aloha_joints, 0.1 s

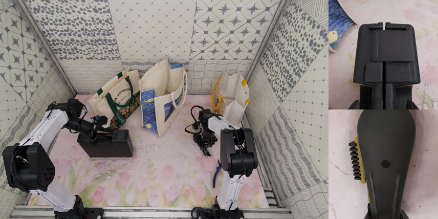R joints 6 109 71 -52 0 -20, 331 -275 17, -3 0 -100, 42 -91 -1, 26. L joints 4 97 81 -75 46 94, 307 207 179, 2 -73 -68, -100 -2 -1, 49. Camera -112 -74 885, 63 2 -77, 1 -100 -1
[0.066, 1.697, 1.418, -1.316, 0.798, 1.633, 0.51, 0.097, 1.906, 1.240, -0.912, 0.006, -0.351, 0.27]

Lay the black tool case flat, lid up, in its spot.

[0.061, 1.680, 1.397, -1.312, 0.811, 1.625, 0.53, 0.097, 1.905, 1.240, -0.912, 0.006, -0.351, 0.00]
